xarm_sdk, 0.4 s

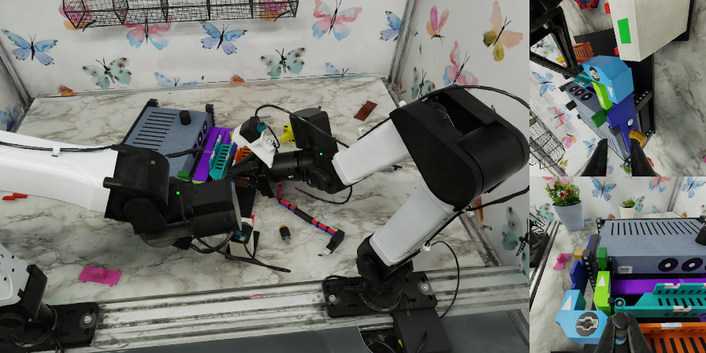R 231 -54 135, 24 92 -31, 97 -26 -1, 12. L 130 24 165, 72 -7 -69, -62 38 -69, 22. Camera -307 -70 685, 69 -6 -72, -10 -100 -1
right.set_servo_cartesian([230.5, -53.9, 134.7, -177.3, -71.7, 72.5])
right.set_gripper_position(106)
left.set_servo_cartesian([130.1, 24.3, 165.2, -134.8, 13.3, -108.5])
left.set_gripper_position(200)

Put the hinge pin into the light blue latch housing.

right.set_servo_cartesian([230.4, -54.8, 127.9, -174.9, -70.5, 69.7])
right.set_gripper_position(0)
left.set_servo_cartesian([130.2, 24.2, 165.2, -134.8, 13.3, -108.5])
left.set_gripper_position(193)
